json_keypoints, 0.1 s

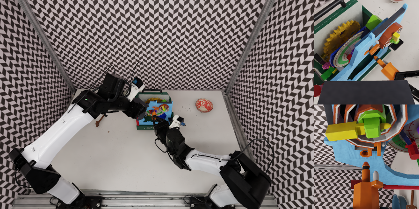R 335 -41 222, 88 46 -6, -2 -9 -100, 20. L 342 33 322, 51 -51 -69, -70 -72 1, 74. Camera -109 -52 870, 64 0 -77, 0 -100 0
{"right": {"points": [229.0, -96.6, 229.6, 335.6, -39.3, 242.4, 334.7, -42.9, 202.4]}, "left": {"points": [280.7, 94.1, 405.2, 309.9, -0.2, 322.6, 375.1, 67.0, 321.8]}}

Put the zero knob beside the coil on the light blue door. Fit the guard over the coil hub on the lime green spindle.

{"right": {"points": [239.1, -94.8, 229.5, 344.5, -36.5, 230.4, 343.9, -38.5, 210.5]}, "left": {"points": [280.8, 94.1, 405.3, 324.0, 14.2, 322.5, 361.1, 52.5, 322.1]}}
